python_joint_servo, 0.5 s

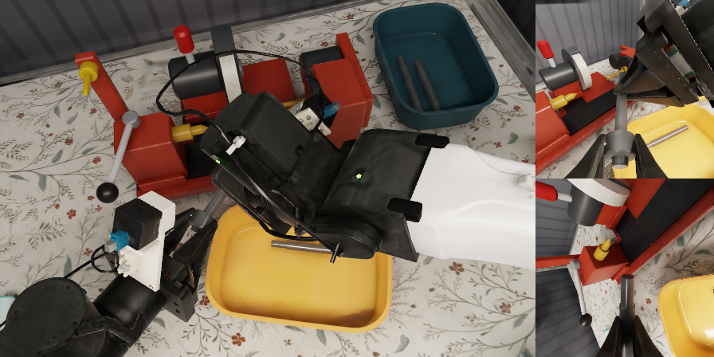R joints 49 91 70 -24 15 92, 318 3 180, 63 35 -70, -49 -52 -70, 12. L joints -41 64 21 30 2 1, 265 61 178, 70 -67 -23, -69 -72 -1, 28. Camera 61 -12 625, 48 -4 -88, -22 -97 -8
right.servo_j([0.852, 1.591, 1.215, -0.424, 0.265, 1.601])
right.gripper.move(0.012)
left.servo_j([-0.724, 1.109, 0.362, 0.519, 0.034, 0.019])
left.gripper.move(0.028)

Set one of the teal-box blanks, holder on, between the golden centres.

right.servo_j([0.850, 1.591, 1.218, -0.438, 0.271, 1.605])
right.gripper.move(0.000)
left.servo_j([-0.721, 1.133, 0.372, 0.537, 0.046, 0.009])
left.gripper.move(0.015)
